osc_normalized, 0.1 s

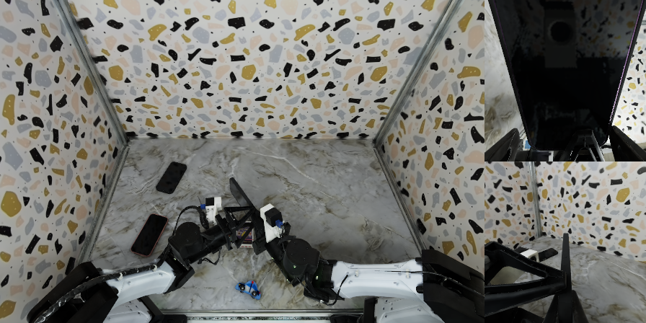R 232 16 238, 86 51 -1, 51 -86 1, 9. L 230 30 219, 51 -86 3, -1 4 100, 85. Camera -138 62 889, 65 -1 -76, 0 -100 1

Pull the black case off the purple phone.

[0.000, 0.000, 0.000, 0.000, 0.000, 0.000, 1.00, 0.000, 0.000, 0.006, 0.000, 0.000, 0.000, -0.74]
